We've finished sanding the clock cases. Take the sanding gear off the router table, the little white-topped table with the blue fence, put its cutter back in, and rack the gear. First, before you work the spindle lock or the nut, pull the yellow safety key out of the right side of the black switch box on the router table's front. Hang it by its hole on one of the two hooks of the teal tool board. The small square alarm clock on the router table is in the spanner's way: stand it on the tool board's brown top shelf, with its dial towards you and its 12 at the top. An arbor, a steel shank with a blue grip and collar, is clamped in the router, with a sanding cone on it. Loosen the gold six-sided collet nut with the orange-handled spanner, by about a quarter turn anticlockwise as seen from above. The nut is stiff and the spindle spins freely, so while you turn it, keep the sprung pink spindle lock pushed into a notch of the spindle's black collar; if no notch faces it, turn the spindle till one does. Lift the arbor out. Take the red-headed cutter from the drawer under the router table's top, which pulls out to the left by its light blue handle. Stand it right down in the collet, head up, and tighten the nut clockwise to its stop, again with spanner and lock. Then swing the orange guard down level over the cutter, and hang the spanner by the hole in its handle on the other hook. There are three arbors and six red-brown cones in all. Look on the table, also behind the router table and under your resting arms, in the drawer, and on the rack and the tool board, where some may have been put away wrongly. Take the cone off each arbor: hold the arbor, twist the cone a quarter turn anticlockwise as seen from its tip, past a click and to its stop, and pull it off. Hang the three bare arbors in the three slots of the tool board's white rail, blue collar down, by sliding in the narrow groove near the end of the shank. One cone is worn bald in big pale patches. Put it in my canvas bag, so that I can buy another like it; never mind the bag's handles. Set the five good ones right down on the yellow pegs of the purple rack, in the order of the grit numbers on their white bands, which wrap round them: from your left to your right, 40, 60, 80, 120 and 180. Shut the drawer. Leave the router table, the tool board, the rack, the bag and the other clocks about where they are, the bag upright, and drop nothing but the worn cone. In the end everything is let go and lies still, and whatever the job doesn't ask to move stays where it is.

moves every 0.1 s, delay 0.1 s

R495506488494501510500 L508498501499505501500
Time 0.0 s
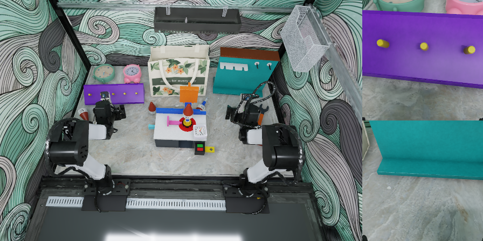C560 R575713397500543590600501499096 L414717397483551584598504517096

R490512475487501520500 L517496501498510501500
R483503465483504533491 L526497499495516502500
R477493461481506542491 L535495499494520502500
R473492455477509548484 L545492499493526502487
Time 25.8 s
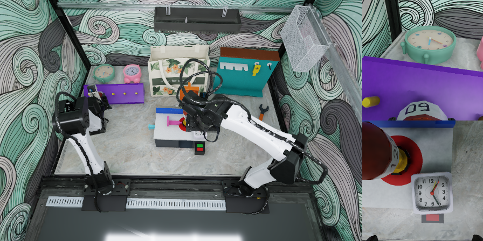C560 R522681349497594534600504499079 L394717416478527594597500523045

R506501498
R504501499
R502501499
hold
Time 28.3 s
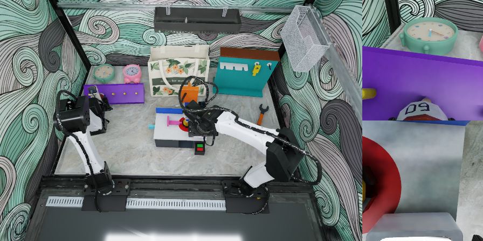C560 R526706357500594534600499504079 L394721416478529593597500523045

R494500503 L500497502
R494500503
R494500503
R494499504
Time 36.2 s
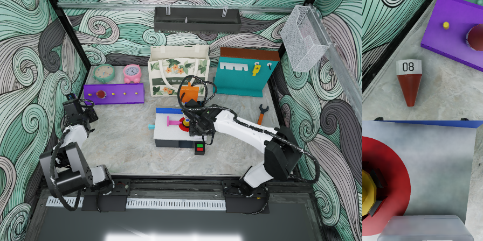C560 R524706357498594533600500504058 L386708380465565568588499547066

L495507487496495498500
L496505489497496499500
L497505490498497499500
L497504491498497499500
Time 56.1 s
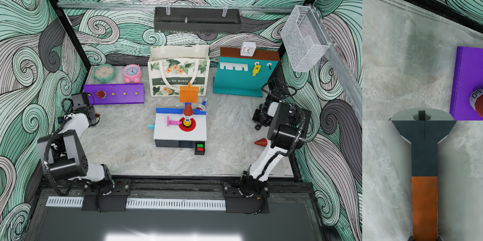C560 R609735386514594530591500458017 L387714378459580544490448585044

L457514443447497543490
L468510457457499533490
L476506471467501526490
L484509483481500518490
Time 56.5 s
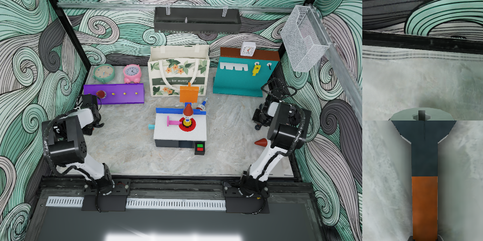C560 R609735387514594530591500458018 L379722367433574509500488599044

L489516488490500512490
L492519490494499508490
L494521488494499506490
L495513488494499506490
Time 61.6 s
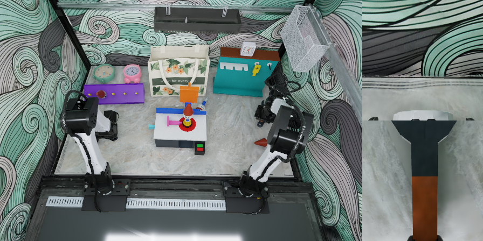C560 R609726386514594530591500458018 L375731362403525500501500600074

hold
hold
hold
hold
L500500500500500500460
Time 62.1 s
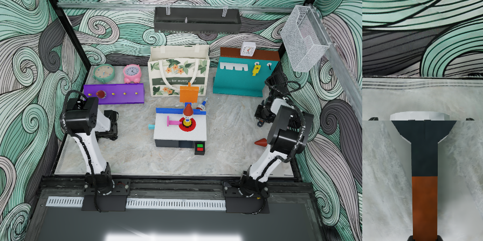C560 R609726387514594530591500458018 L375730363403525501500499600074

L500500500500500500460
L500500500500500500460
L500500500500500500460
L500500500500500500460
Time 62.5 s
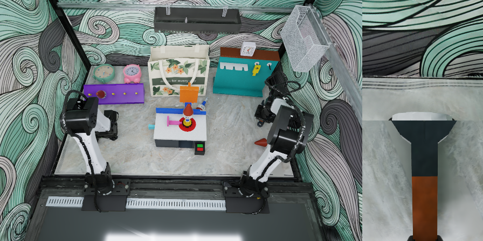C560 R609726387514594530591500458018 L375730363403525501500499600044

L500500500500500500460
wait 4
L500485502
L500469505500501499490
L503463508495504494490
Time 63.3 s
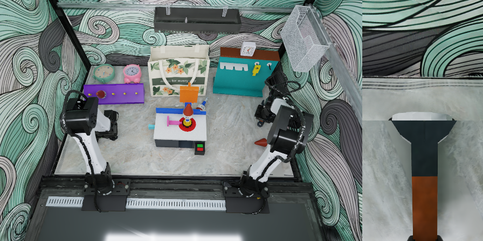C560 R609726387514594530591500458018 L375729363403525500500500600044

L507464510491508489490
L520476519478519480490
L531486526467528473490
L544490538463538468490
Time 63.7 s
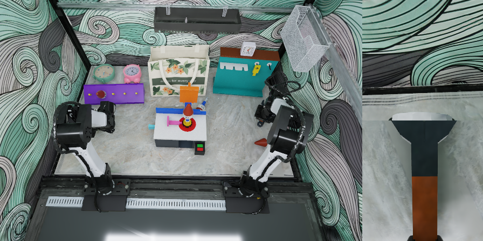C560 R609726387514594530591500458018 L377717369406534507509505599044

L552491545462544465490
L557497546461549464490
L559502545462552463490
L561502544467555464490
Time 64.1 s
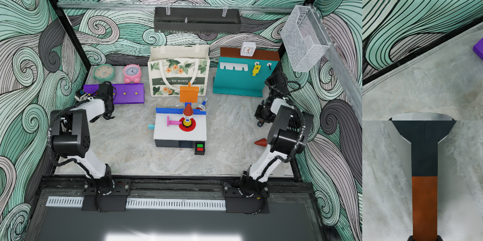C560 R609726387514594530591500458018 L390710385428565525550523584044

L562502543471557464490
L556503540477554467490
L549501538483551469490
L537506532489542474490
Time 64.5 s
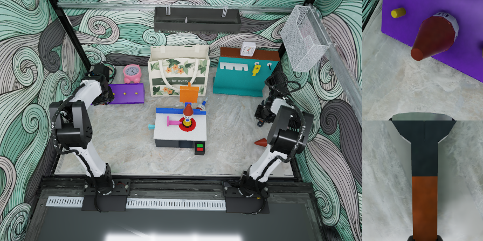C560 R609726387514594530591500458018 L404708403468589532589516543044

L527510526493535479490
L517517522497523486490
L511521523501514492490
L508521521502508495490
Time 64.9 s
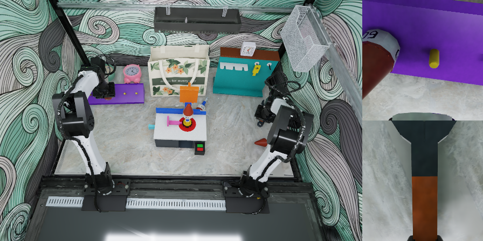C560 R609726387514594530591500458018 L409713411492596528599504516044

L506519521503505496490
L505509518504504496490
L504499517506503496490
L504493515506503496490
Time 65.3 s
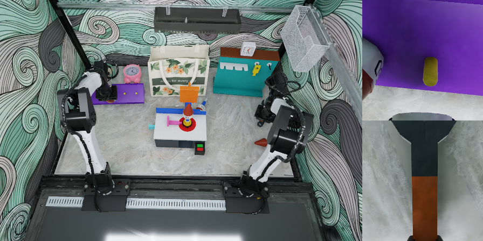C560 R609726387514594530591500458018 L409721412493597524599503513044

L504491514506503496490
L504492513506503496490
L504494511505503496490
L504495509504502497490
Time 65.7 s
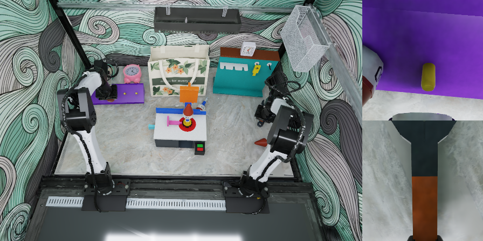C560 R609726387514594530591500458018 L410720414494596526599502512044

L503496507503501498490
L502498505
hold
hold
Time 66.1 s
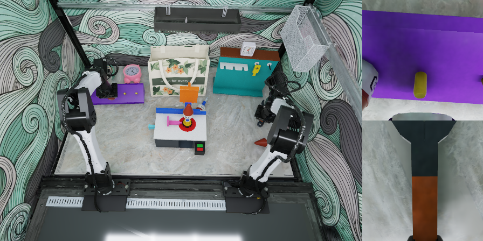C560 R609726387514594530591500458018 L411719416497595530599500510044

hold
hold
L499503501
L499504502500500500490
L498506503
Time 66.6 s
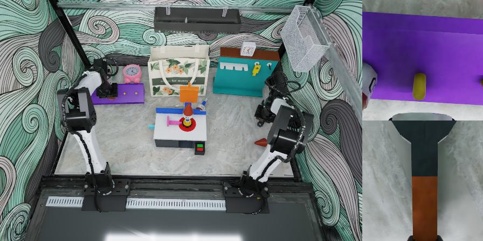C560 R609726387514594530591500458018 L411719416497595530599500510044

L499506503
L499505502
L499503501
hold
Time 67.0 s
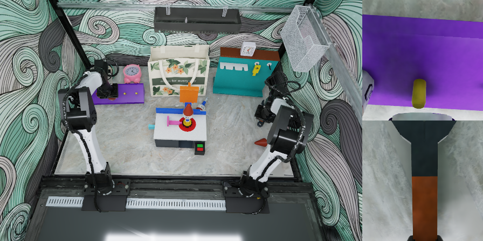C560 R609726387514594530591500458018 L411721417497595530599500510044

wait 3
L499501500
L499502501
L499502502
L499502503501500500490
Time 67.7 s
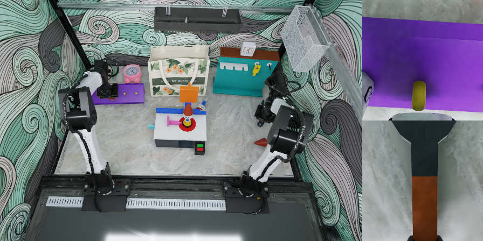C560 R609726387514594530591500458018 L411721417497595530600500510044

L499501504
L499501504
L499500504
L499500505502500500490
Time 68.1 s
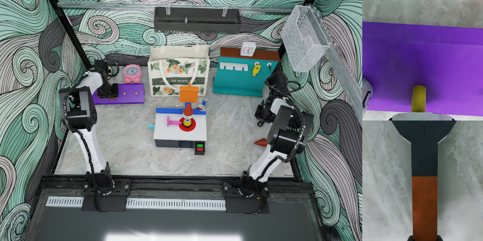C560 R609726387514594530591500458018 L411722418497595531600500510044

L499499507
L499497509503500500490
L499496511504500500490
L499495513505500500490
L499493515506500500490
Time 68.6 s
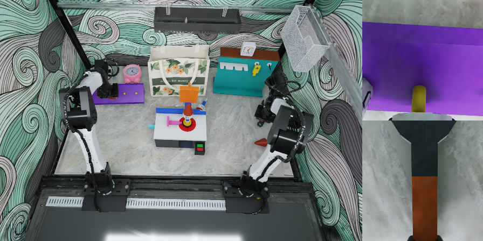C560 R609726387514594530591500458018 L411722418497595530600500510044

L499492516506500500490
L499492516506500500490
L500493515506500500490
L502492514506501500490
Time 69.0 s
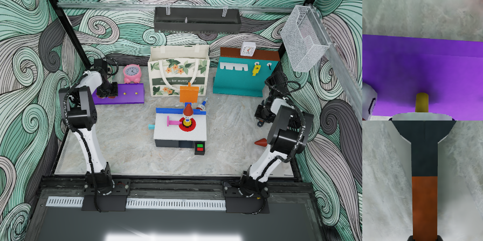C560 R609726387514594530591500458018 L410721420497595532599500510044

L502492513506501500490
L504494507499502498490
L506497501493502496490
L506497501493502496490
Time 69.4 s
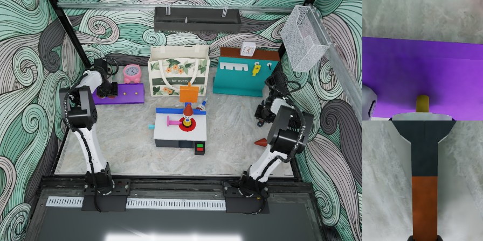C560 R609726387514594530591500458018 L410721420497595530599500510044

L507498497490502496490
L508498494487502495490
L507499494484502495490
L507499494483502494490
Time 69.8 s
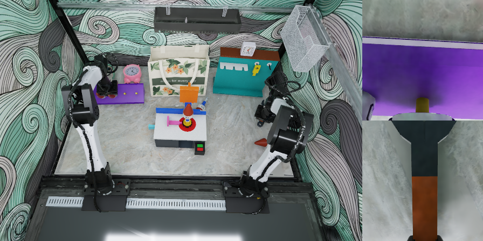C560 R609726387514594530591500458018 L410722421500598519600498510044

L506500496487502495490
L507500497491502496490
L507500497495502497490
L507500497496501497490
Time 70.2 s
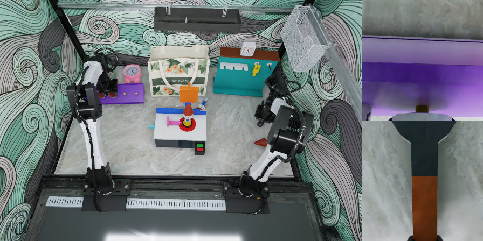C560 R609726387514594530591500458018 L410723422503600508600497509044

L506502497497501497490
L506504496497501497490
L504504499498501499490
L502502501500501500490
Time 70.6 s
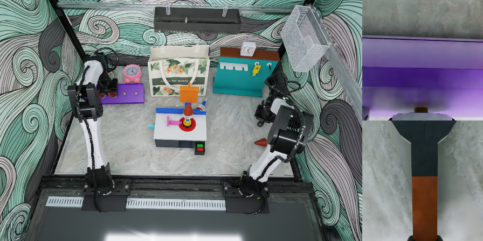C560 R609726387514594530591500458018 L410723422503600506600496509044

L500502503500500501490
L500501502
L501501502
hold
